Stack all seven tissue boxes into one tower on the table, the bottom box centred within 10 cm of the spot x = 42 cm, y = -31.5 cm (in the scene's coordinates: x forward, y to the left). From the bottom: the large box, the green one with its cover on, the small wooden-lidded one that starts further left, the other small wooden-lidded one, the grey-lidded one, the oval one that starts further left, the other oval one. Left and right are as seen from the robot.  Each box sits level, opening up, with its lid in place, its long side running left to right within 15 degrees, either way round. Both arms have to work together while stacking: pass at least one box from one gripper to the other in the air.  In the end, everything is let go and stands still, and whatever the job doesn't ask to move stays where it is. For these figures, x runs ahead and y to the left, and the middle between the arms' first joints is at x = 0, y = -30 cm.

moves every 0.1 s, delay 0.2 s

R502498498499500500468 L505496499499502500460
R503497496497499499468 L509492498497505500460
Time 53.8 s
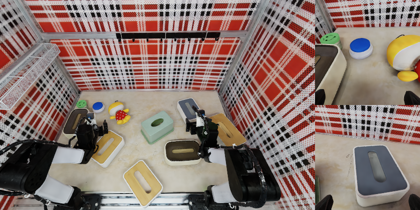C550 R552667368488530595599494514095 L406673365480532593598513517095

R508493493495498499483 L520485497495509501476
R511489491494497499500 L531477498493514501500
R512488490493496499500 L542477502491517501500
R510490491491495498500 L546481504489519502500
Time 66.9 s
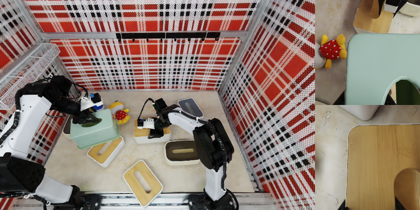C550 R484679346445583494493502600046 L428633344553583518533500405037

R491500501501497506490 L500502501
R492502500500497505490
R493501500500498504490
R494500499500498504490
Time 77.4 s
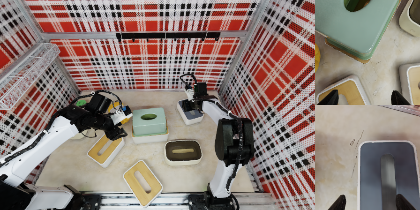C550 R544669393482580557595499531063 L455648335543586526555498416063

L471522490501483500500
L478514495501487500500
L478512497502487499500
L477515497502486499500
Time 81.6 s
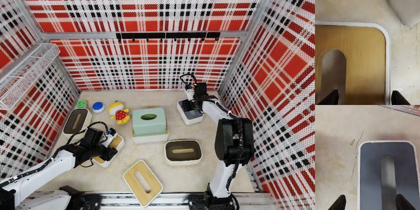C550 R544669393482580557595499531063 L434686328525588541586499449063

L505506504
L505505504
L504503502
L504501501
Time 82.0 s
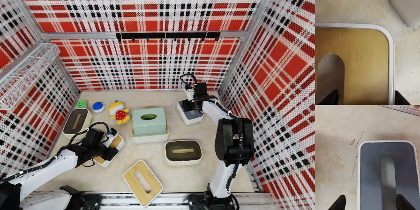C550 R544669393482580557595499531063 L435688329525587542586499449063

L504500500
L503500500
L503500499
L503501499
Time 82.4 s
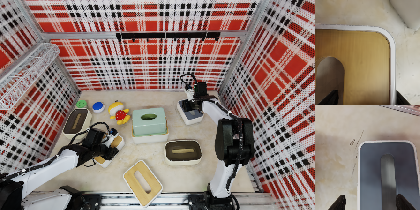C550 R544669393482580557595499531063 L435688330526587542586499449063

L502501499
L502501499
hold
hold
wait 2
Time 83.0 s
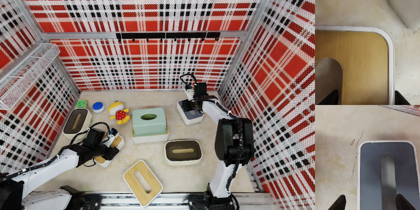C550 R544669393482580557595499531063 L436689330526587542586499449063

hold
L500500500500500500460
L500500500500500500460
L500500500500500500460
L500500500500500500460
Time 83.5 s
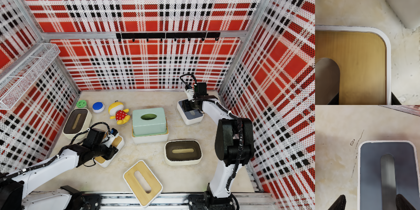C550 R544669393482580557595499531063 L436689330526587542586499449046

L500500500500500500460
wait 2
L500492500
L499484500
L499472500
L500461501
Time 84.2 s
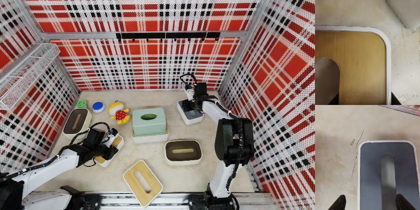C550 R544669393482580557595499531063 L436689329526587542586499449046

L502443501503505499490
L503430500504509499490
L502423495504514500490
L503422489502517500490
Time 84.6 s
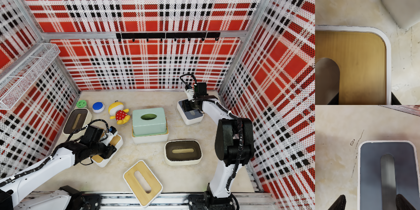C550 R544669393482580557595499531063 L435680328526588540585499448046

L503425486501519500490
L504427484500520501490
L510428485500522500490
L516430488500523500490
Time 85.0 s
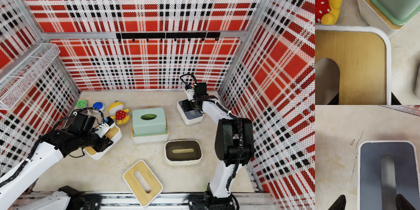C550 R544669393482580557595499531063 L437657328531586539578501437046

L528438494499524500490
L538444498499525500490
L544459501499523499490
L543471504499520498490
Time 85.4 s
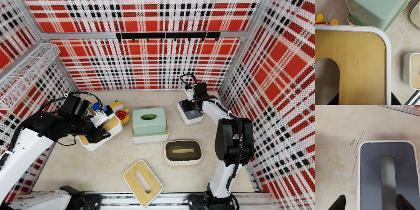C550 R544669393482580557595499531063 L442636329537587533564502424046

L539479505500517498490
L540483509501516498490
L542483512502516497490
L543485514503515496490
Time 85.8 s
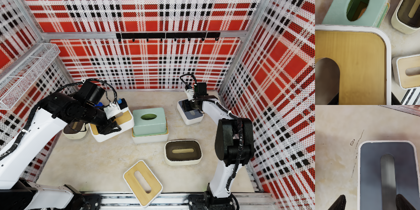C550 R544669393482580557595499531063 L456630332541588523549500413046

L543488515503515496490
L542491515503515496490
L542491515503515496490
L542495515503515496490
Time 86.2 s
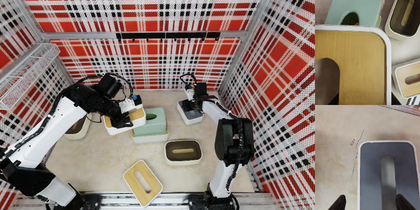C550 R544669393482580557595499531063 L469630338543589517538500407046

L540497514502516496490
L537499511502515496490
L526495506501512496490
L520496502501511496490
